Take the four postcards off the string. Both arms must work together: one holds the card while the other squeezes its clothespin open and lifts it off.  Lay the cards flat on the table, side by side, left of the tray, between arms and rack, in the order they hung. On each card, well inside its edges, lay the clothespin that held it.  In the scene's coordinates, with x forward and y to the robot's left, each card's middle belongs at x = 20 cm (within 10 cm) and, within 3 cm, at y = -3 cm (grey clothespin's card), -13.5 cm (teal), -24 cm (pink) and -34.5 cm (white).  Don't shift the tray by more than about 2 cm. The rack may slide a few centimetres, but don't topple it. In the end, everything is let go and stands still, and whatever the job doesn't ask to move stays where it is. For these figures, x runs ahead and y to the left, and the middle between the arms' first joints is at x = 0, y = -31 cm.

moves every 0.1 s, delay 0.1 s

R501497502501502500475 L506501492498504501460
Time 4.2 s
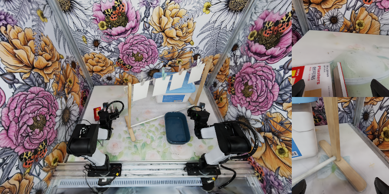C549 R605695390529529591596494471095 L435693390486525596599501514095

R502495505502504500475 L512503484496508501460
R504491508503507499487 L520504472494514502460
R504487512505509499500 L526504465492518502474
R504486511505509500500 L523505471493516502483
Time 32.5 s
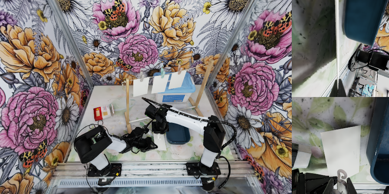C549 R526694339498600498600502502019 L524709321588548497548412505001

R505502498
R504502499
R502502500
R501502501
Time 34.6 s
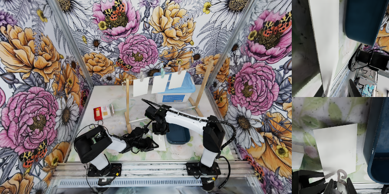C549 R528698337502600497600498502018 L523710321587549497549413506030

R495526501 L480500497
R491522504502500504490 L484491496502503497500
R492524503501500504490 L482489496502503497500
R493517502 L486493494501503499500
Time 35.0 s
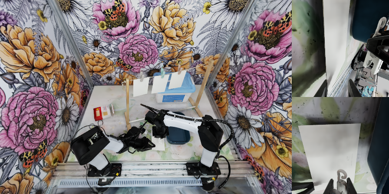C549 R528707337503600496600497502018 L517709323588548499548412506030

R493514503 L487496492
R493511502501500503490 L488498492
R494512501 L488497494
R495512500 L489498494
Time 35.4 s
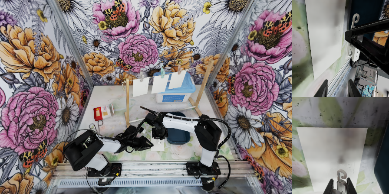C549 R527712337502600497600498502018 L515708322588548498548412505030

R496511500 L490499493
R496509500 L490499493
R496508500 L490499493
R496508500 L490498494
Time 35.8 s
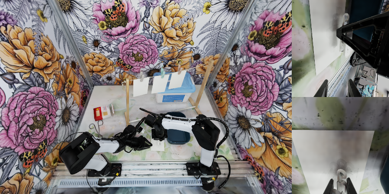C549 R527715337502600497600498502018 L513707322588548498548413505030

R497506499 L492499494
R497504499 L494500494
R498501499 L495501494
R498500500 L496500494
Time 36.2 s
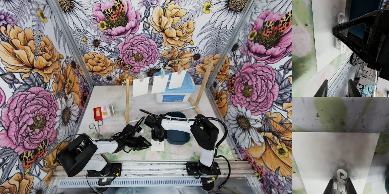C549 R527717337501600498600499502018 L512706322587549497549413505030

L497500496
L498499497
hold
hold
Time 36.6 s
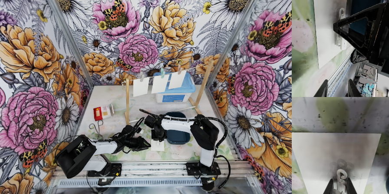C549 R527717337501600498600499502018 L511706321588548496548413505030

hold
hold
hold
hold
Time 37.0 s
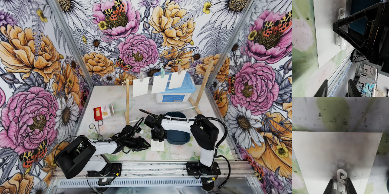C549 R526717337501600497600499502018 L511706320588548496548412504030

R500500500500500500528 L496494502502499500500
R500500500500500500528 L492488503503498500500
R498486501500500500519 L487482506509497500500
R496471502501499501500 L483481507513496501500
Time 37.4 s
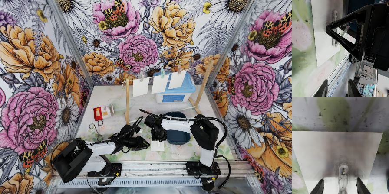C549 R526717337501600497600499502045 L509702322589546500546411501030

R487460506502497502500 L483488507513495503500
R478453509504495505500 L484496508512494504500
R475452509505494506500 L486502508510494506500
R483464504504494504500 L489506507507495506500
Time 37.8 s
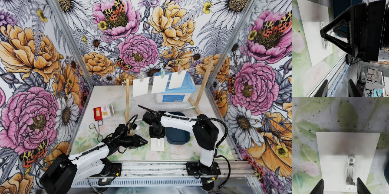C549 R520706340496600500600504503045 L505696323589544510545411490030

R482469503504492503500 L489501508509495504500
R478470505505491504500 L488499510510494504500
R469466509506489506500 L487496511512493503500
R474474508506491505500 L490497509509494503500
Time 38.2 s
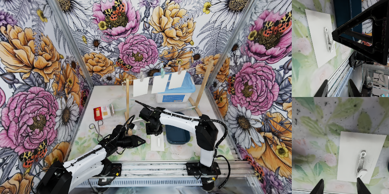C549 R512697342490599504599510510045 L502695325588544517547413483030

R475476507506490504500 L489498509509495504500
R475475507507489505500 L488498510510495504500
R468469510508488507500 L486495511512494504500
R475473509508490506500 L490495509510495503500
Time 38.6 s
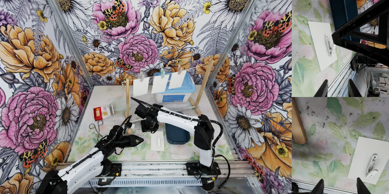C549 R504690344484598507597515519045 L499692327587542525548416476030

R477470509509489506500 L490495509510495504500
R479468509510487507500 L488495510511495505500
R478465511511486508500 L487493511512495505500
R485459514512485509500 L489488514514495505500
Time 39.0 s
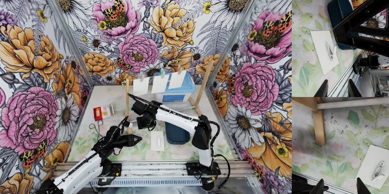C549 R497681346475596512593521529045 L496690329585541532551420469030

R493456516513484509500 L492483515516496505500
R498458515512485508500 L494482515515496504500
R508454517513486509500 L497478518516497504500
R517447518514486510500 L500474520517497504500
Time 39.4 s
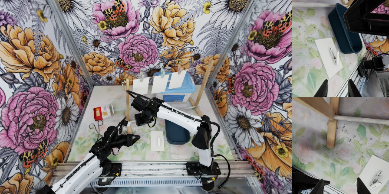C549 R495675350469594515587522543045 L494688331583540538554426460030

R524441519515486512500 L502472522518497504500
R518451513513488510500 L502475519514497503500
R520458511512488509500 L505474521515498503500
R521464511512487508500 L508471523516499502500
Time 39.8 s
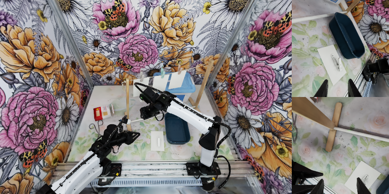C549 R503662355460589522581523553045 L494684335581540543558433454030

R526462513513486508500 L511467526518499502500
R521462513513489509500 L510469522517499501500
R519456512515488510500 L513467524518500501500
R519456510515486511500 L516466526519500501500
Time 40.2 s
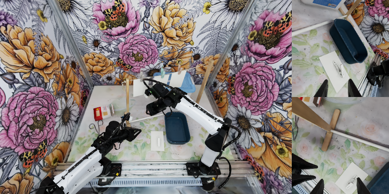C549 R511655359455586525576522562045 L496682339580540545560440447030

R523454513517485511500 L519463529521500502500
R517462511514489509500 L515467524518500500500
R516459509516488510500 L516467525518499501500
R515457509517486511500 L519465527519499500500
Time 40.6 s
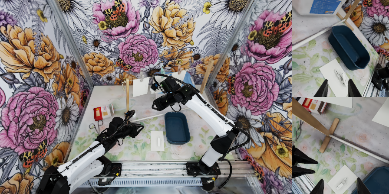C549 R519648363448581528569521569045 L500678345579538548561448440030

R518453511518485512500 L523463530520500501500
R524448513520486512500 L525462532521500501500
R523445511522485512500 L525461532523499501500
R520445508522485512500 L525461530522499501500
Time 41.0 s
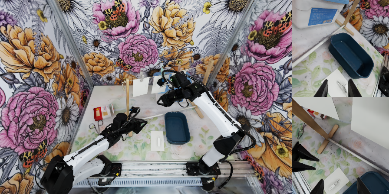C549 R527640369440574531561518577045 L506673352579535550561459432030

R522443506524484513500 L526462530522499501500
R523443504524484513500 L526462531522499501500
R521445503524485512500 L525464530521499500500
R522445503525484512500 L527464530522499500500
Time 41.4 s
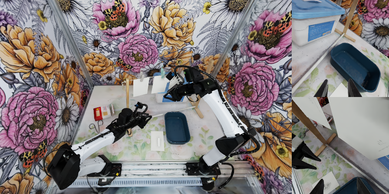C549 R536631374431563535553511584045 L514668360579530553561473426030

R523445501526483512500 L529463530522499500500
R521449499524485512500 L528464527521499500500
R521452498524485512500 L530463529521499500500
R521454498524484512500 L531463530522499500500
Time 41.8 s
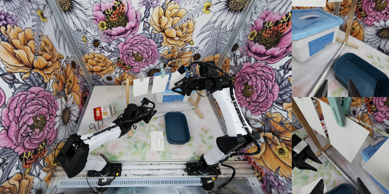C549 R545621377422550538545502589045 L521662367579525556560487421030

R518457499523486510500 L528467527520499500500
R518457502524485510500 L529467527519499500500
R516463502522485510500 L529466526518499500500
R517467504520486510500 L530465526518499499500
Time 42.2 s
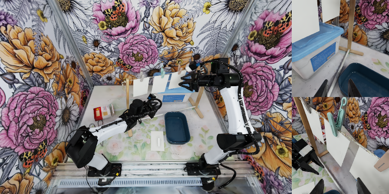C549 R553611381415536538537489592045 L529657375579519558559500419030

R511475499515489507500 L521472518514498498500
R505476500514490506500 L516475513511498498500
R502477501512491505500 L514476511508498498500
R504478504511493505500 L516474512507498498500
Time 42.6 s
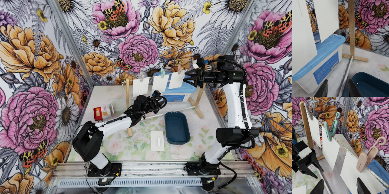C549 R557607384411527535531482593045 L534652379580514559558509419030

R506482505510494504500 L515477511506498498500
R505485503508495504500 L513485509504498499500
R504485501508496503500 L511490508502498500500
R503485500507496503500 L511492508
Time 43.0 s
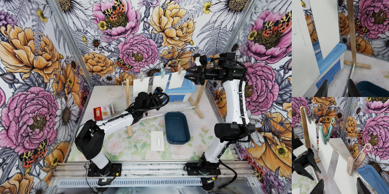C549 R559606388409523534530479593045 L536646382580510559558512420030

R503484501508496503500 L511491508502498500500
R504485502507496503500 L511490508502498499500
R504488500506497503500 L510492506
R502489498505497502500 L508494505
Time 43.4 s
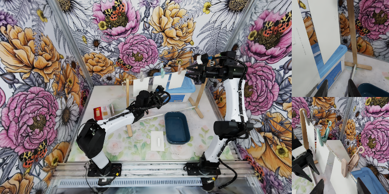C549 R560604390408521534529476593045 L538644383580510560558513420030

R501490495505497502500 L507495504
R500490495505497501500 L507495504
R500491495504498501500 L507495504
R501491495504498501500 L507495504
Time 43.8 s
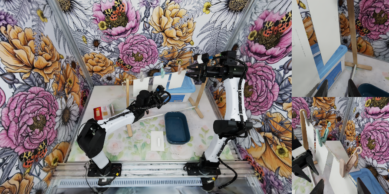C549 R560603390408520533528475593045 L538644383580510560559513420030

R501493495503498501500 L506496503
R500494496503499501500 L503497502
R500496498 L501497502
L500498501
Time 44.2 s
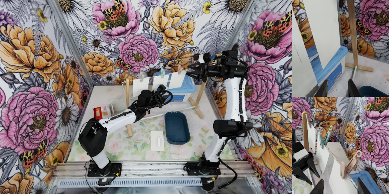C549 R560602389407518532527473592045 L540644384579509561560513421030

R500498498
R500498498
R500498498
R500497497
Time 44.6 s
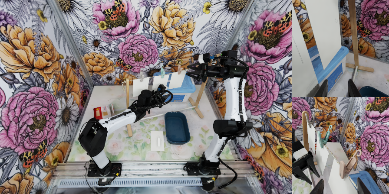C549 R560602389407518532527473592045 L540644384579509561560513421030

R500497497
R500497497
hold
hold
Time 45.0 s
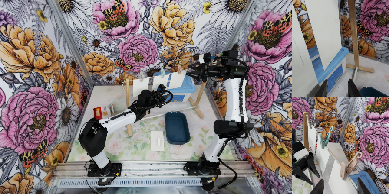C549 R560601388407517532527471592045 L540643384579508561560513421030

R500502502
R500502502
R500502502
R494503509499499499524 L501500513
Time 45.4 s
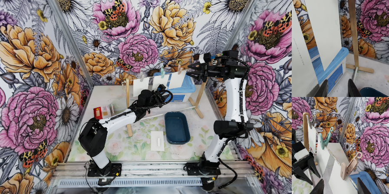C549 R560601388407517532527472592045 L540643384579508561560513421030

R489504515499498499524 L502499524
R486506520498498499513 L502498532500501500500
R486512520495499499500 L498498528
R485514516494499499500 L501498520
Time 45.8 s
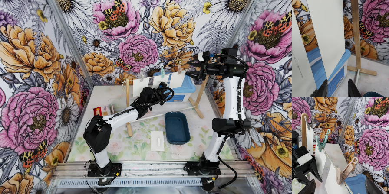C549 R558600392406517531525470592069 L542643392579507561560513421030

R486511511495500499500 L507498511
R485508508 L510499507
R486507508 L509502506
R488506507499500499500 L507504506498501502500
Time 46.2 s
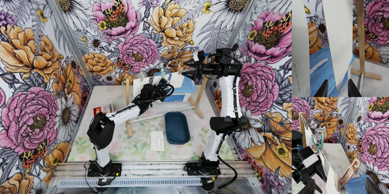C549 R554604394406519529524476594069 L544641396579506561560514421030

R490500503 L508504505498501502500
R490497501 L508504504498501502500
R489499501502499498500 L509503503498501502500
R490499500 L507504502498501502500
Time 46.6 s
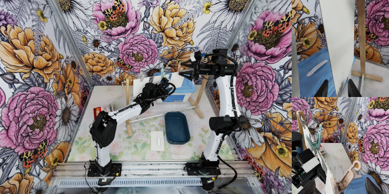C549 R552604395406519529524476594069 L546641397579506561560514421030

R493499500 L504504502
R495504503 L501504501
R496507505 L500504501
R496507505 L500504501
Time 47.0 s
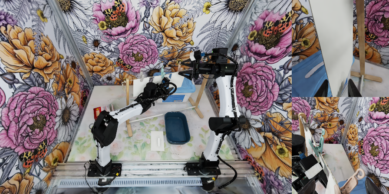C549 R551602394406518529523474594069 L547641397579506561560514421030

R496507506 L500504501
R497507506 L500503501
R498506505 L500503500
R499503502 L500502500
